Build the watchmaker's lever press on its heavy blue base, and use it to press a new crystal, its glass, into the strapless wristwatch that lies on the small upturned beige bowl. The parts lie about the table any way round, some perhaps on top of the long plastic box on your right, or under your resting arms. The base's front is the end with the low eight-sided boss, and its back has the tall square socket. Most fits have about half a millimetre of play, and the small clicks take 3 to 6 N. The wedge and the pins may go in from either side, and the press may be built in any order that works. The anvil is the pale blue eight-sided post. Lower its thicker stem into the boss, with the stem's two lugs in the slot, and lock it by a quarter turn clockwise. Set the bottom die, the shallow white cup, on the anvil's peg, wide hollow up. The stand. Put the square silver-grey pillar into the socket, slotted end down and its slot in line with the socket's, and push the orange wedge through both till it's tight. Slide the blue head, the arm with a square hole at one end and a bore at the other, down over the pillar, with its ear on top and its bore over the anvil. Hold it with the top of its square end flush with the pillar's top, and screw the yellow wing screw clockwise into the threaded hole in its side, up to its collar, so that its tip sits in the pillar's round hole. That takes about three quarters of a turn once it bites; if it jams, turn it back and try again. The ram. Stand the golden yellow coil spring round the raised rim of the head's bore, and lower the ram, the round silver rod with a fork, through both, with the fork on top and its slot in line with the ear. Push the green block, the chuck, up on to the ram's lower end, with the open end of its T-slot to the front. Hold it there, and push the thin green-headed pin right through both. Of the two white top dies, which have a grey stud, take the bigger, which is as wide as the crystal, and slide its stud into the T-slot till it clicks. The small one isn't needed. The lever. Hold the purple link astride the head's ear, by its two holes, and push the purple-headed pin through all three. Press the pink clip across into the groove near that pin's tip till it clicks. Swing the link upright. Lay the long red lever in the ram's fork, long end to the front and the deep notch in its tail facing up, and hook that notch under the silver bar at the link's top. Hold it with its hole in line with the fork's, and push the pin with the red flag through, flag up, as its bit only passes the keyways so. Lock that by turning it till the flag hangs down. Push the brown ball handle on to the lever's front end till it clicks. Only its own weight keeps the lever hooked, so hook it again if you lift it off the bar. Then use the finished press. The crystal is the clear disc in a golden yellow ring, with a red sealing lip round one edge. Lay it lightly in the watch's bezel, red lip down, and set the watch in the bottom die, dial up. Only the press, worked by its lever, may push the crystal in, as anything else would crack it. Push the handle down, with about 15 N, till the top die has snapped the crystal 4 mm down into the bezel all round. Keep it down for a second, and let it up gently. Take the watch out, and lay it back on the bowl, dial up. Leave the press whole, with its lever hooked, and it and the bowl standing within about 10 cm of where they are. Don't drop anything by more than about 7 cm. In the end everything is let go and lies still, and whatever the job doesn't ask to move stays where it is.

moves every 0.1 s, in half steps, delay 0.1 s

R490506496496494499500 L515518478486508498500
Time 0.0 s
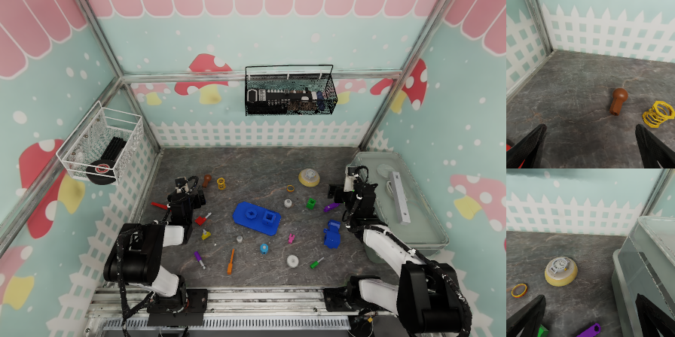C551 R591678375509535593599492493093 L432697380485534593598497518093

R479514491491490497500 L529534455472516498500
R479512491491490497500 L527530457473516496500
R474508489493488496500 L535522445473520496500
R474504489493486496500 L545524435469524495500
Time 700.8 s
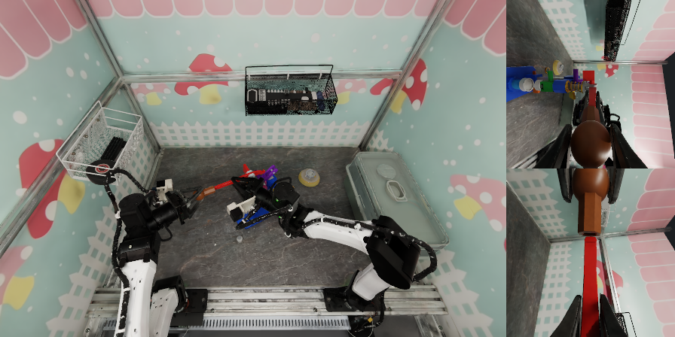C551 R484648355416494554509401504017 L461645343575512565510401507037

hold
L501498501
hold
L503498503
L506498503
L506498503
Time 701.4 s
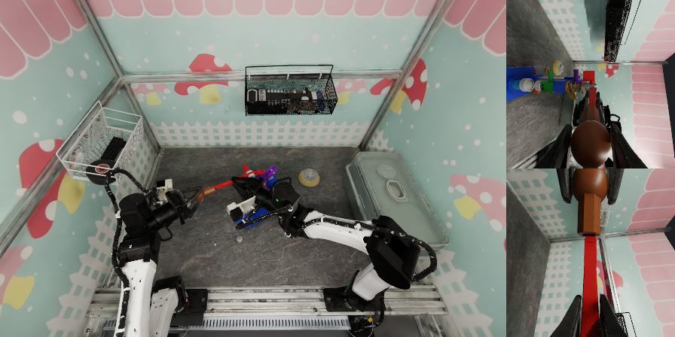C551 R484648355416494554509401504017 L461645343575512565510401507037

L504498504
L503500503
L504500504
L504500504
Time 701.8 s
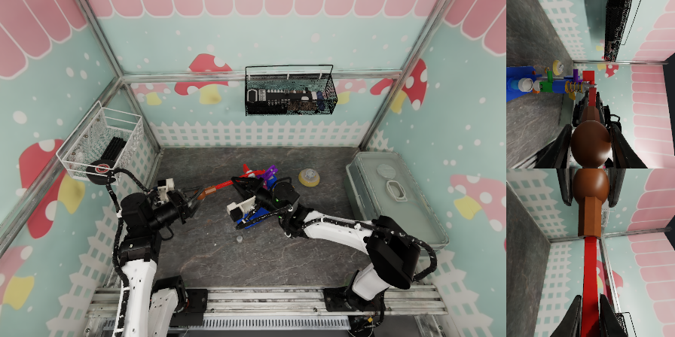C551 R484648355416494554509401504017 L462645343575512565510401507037

L504502504
L504502504
L504502504
L506502506
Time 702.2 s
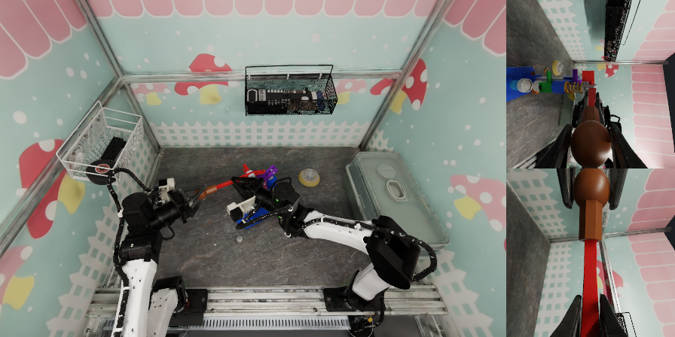C551 R484648355416494554509401504017 L462644343575512565510401507037

L507502504
L507502504
L503502503
hold
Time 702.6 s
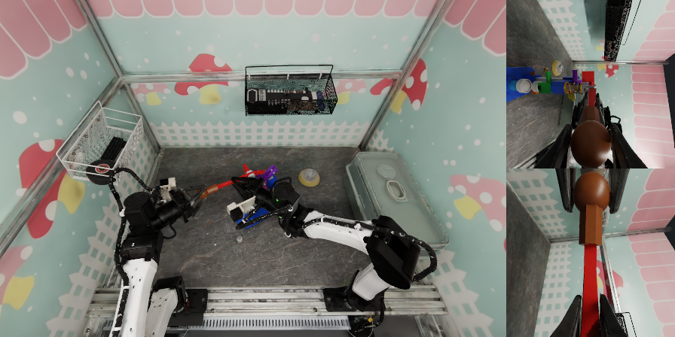C551 R484648355416494554509401504017 L463645344575512565510401507037

hold
hold
L504502501
L506502503
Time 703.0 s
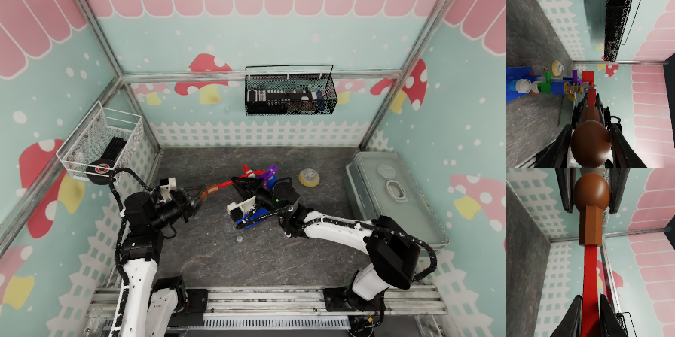C551 R484648355416494554509401504017 L463645344575512565510401507037

L507504504
L509502505
R499500499 L509504505
R500500497500498500490 L510504504
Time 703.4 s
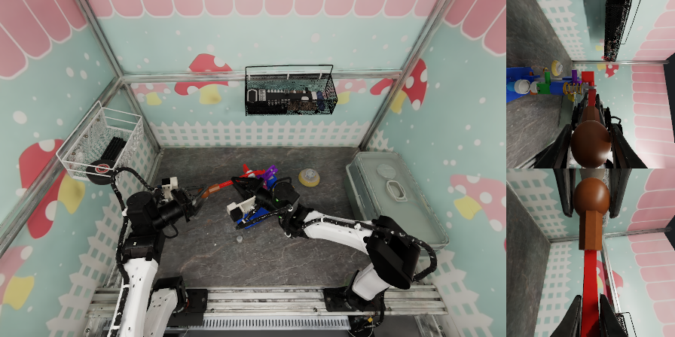C551 R484648355416494554509401504017 L465645345575512565510401506037

R497500494 L510504504
R496500493500496500490 L510504504499502499490
R494498492500494500490 L511506503
R493498487500492500490 L516508501496504499490
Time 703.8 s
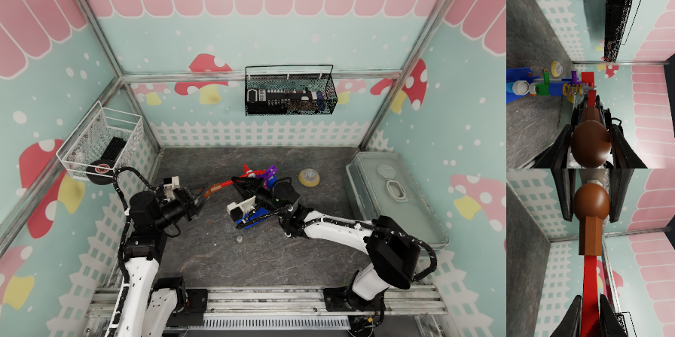C551 R484648355416494555509401504017 L466645345574512566510401506037

R488498483500492500490 L516508498496506499490
R487496479501490501490 L516508498496506499490
R490496485501492501490 L511508497497506500490
R493496487501494501490 L508508497
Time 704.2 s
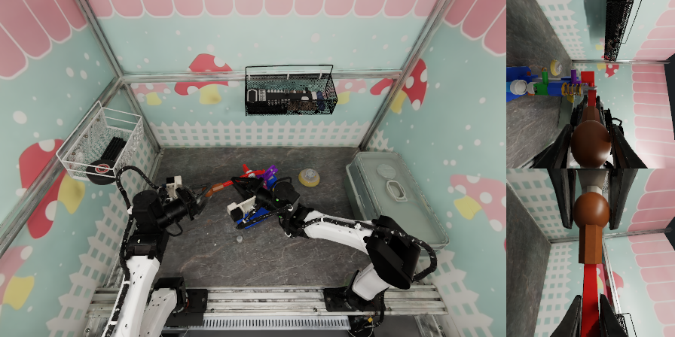C551 R484648355416495554509401504017 L467645346575512565510401506037

R493496487501494501490 L507508496
R491496486501494501490 L507508496
R491496486501494501490 L507508496
R491496486501494501490 L507506496
R494496492501496501490 L506506497
R498498496500498500490 L504504498497502500490
R501498501500500500490 L501504499499500501490
R504500504500502500490 L500502500
R504500504
R504500504
R503500503
R503500503
R503500503
R504500504
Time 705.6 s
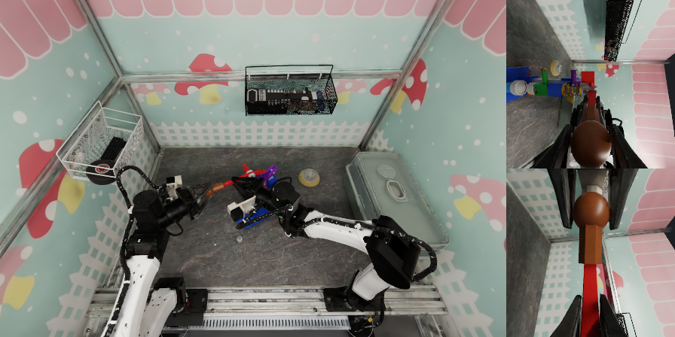C551 R484648355416495554509401504017 L467645346575512565510401506037

R503500503
hold
hold
hold
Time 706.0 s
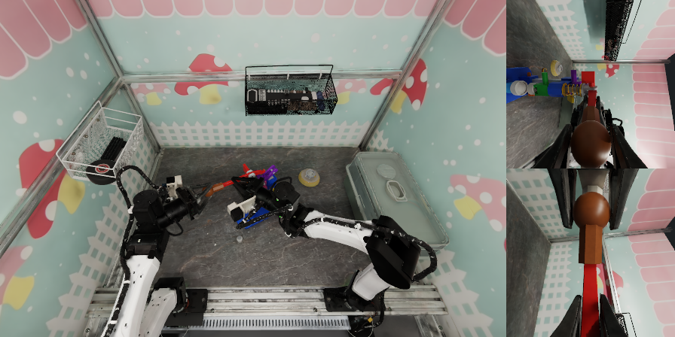C551 R484648355416495554509400504017 L467645346575512565511401506037

R501500501499502501514 L499500499499498499514
R501500501499502501512 L499500499499498499505
R501498501499502501510
R503504503 L496492502506498500495
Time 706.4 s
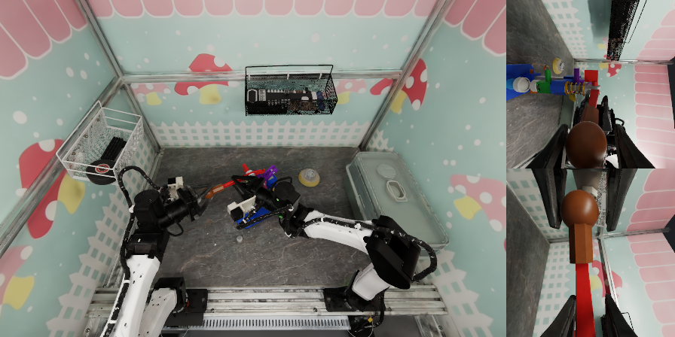C551 R484647355416494554510401504028 L468647346576514564511401510044

R508506497499500499500 L496488502507498498500
R514506488499498499500 L496488504507498498500
R528508477 L497490503506498500500
R539506468497496497500 L497492503
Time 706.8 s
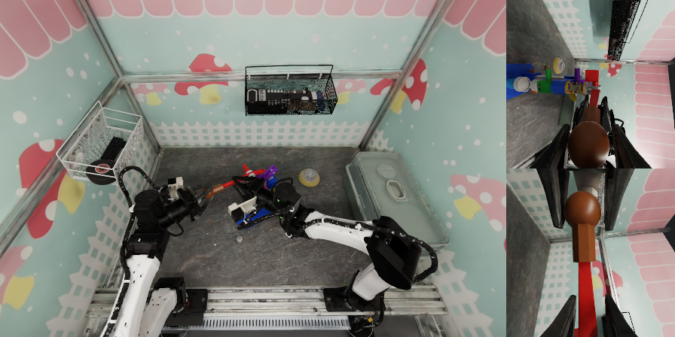C551 R485648354416494554510401504028 L468647346576514564511401509042

R554514461496492496500 L499498501
R565522457493488493500 L497504503500498500500
R550528473493490493500 L499506501
R553536487500484483478 L499504501494498506500
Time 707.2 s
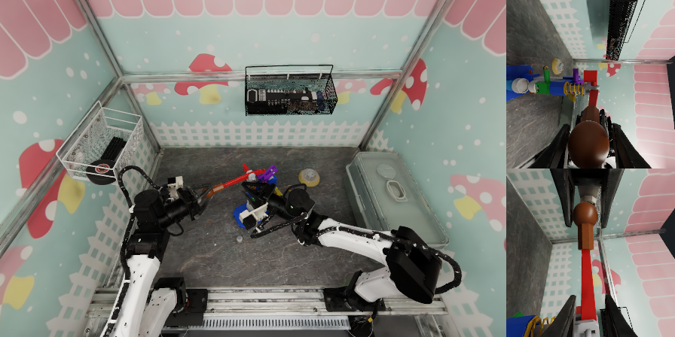C551 R492648349415494552510401504028 L468646346576513564511401508042

R557546499506478473477 L499500501493500510500
R552548500508480472488 L499498501493500513500
R554540504511484474500 L497486500496498513500
R554538510514488477500 L497484500498498514500
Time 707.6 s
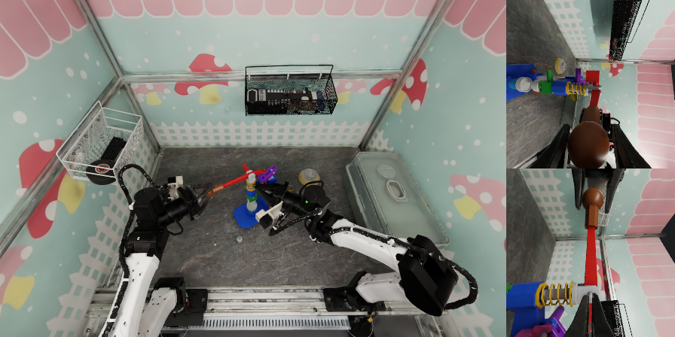C551 R504650350412497547504400501002 L468647346575517564513401511042

R566540521515492478500 L499486499495498514500
R573538531511502483500 L500480497496498516500
R570534531507506490500 L500482497495498514500
R564530528506508494500 L500486497495500514500
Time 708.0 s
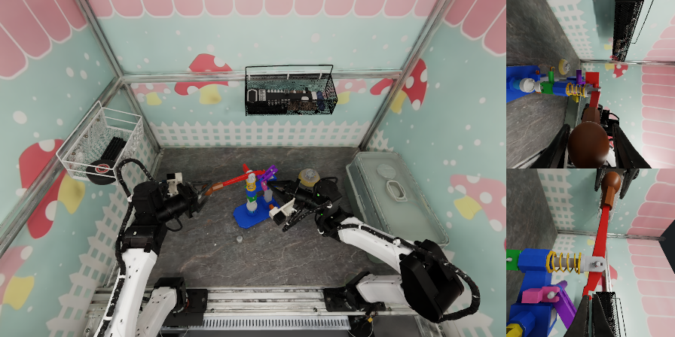C551 R515653355412500548497400493002 L468644347574522564518403513042

R553528534501510499500 L500488497495500514500
R540526533499510501500 L500490497495500514500
R529526533494510503500 L501488496496500513500
R523534533490510502500 L501490496495498511500
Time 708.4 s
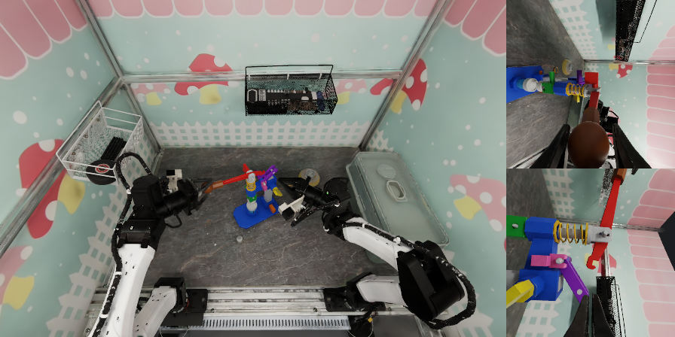C551 R524654360416497554497400491002 L468642347573527563523404515042

R519532526490508502500 L501494496496498510500
R512532525489506500500 L500490497497500509500
R508534521487504499500 L500488497499500507500
R505536524487504499500 L501484499500500506500
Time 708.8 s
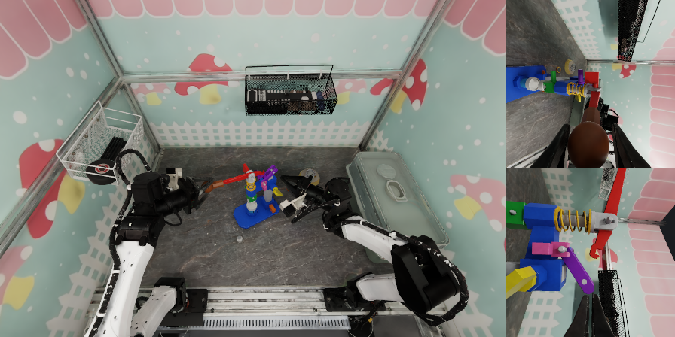C551 R526656363417496556499400492002 L468641348572531562526405516042

R505534524487504499500 L503482497502500507500
R506532525487504499500 L503482497502500507500
R506528525489504497500 L501480499502500507500
R505522521490504499500 L501486499
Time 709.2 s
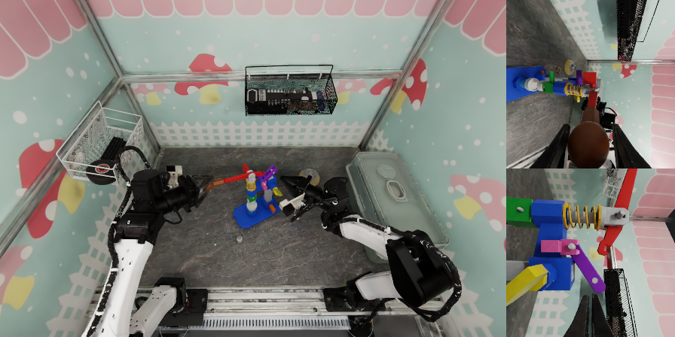C551 R526659365418498557499400496002 L469639348572531562528405516042

R503516517493504499500 L500490497
R503510514496504499500 L501494496
R502510513 L500494494
R502510513 L501494496
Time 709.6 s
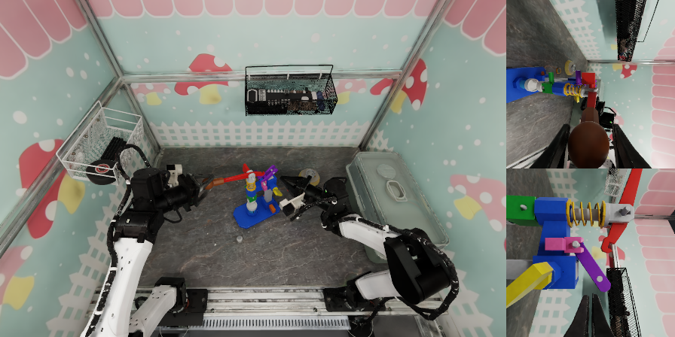C551 R526660366418499557499400497002 L469638348571532562528405516042

R503512514494502497500 L500492497
R502510513496502499500 L500494497
R502508510
R503508506
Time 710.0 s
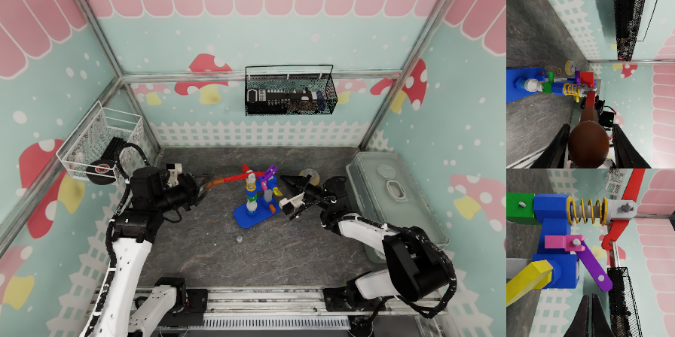C551 R526661367418500558499400498002 L469637348571532562529406515042

R503504503
R501502501
hold
hold
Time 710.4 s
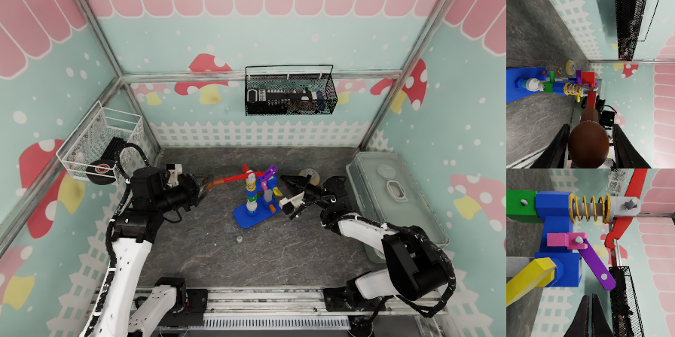C551 R527661368419500558499400499002 L469638348571533562530406516042

hold
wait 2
R493500513499502499500 L500498500
R486500523 L500496500
R481500532 L500494500
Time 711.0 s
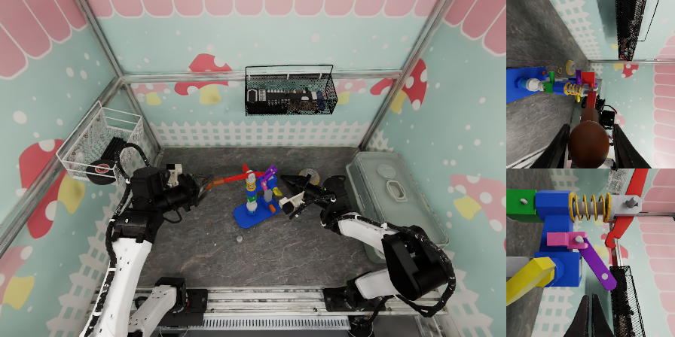C551 R527661369419501559498400499002 L469638348571533562530406516042

R478504532 L500492500
R478504520496500499500 L500496500
R476500510
R479490499
